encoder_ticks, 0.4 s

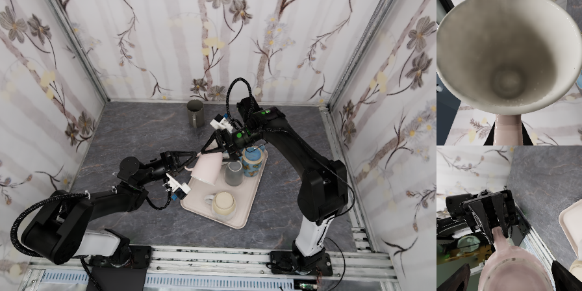R joints 27 104 95 -64 -64 13, 268 6 267, -30 86 -42, 23 -36 -91, 85. L joints -22 78 21 70 43 97, 265 64 261, 37 -91 15, 32 -3 -95, 14. Camera -142 -36 921, 56 2 -83, 4 -100 0
2352,3232,3126,1321,1318,2192,85,1798,2934,2288,2840,2539,3156,14

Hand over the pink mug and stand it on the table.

2274,3277,3195,1072,1319,1937,86,1851,2988,2429,2684,2450,2924,0
